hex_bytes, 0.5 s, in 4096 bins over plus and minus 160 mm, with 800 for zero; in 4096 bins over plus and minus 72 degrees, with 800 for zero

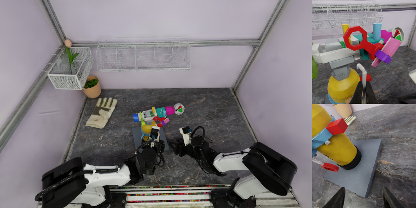R 105 792 379, -66 43 61, 75 40 53, 60. L 4 654 367, 19 7 98, 98 5 -19, 4. Camera 878, 0 77 63, 100 0 0

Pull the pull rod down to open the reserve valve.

B669D14849BC7C95C75849188377FE7E48267E9FFF
